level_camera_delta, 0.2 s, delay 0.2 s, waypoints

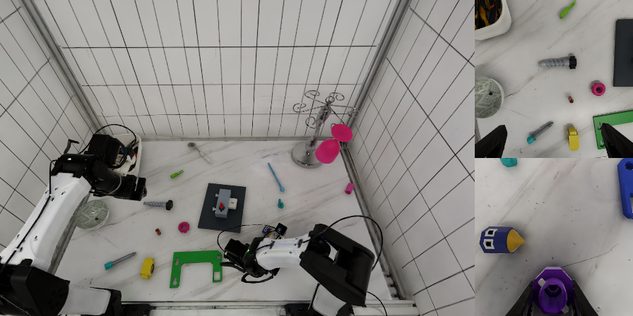R 115 876 320, 37 78 51, 81 -1 -58, 36. L -341 662 429, 4 94 34, 99 1 -13, 94. Camera 893, -1 76 65, 100 1 0

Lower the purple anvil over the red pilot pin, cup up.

R500461500500500500464 L500500500501500500500
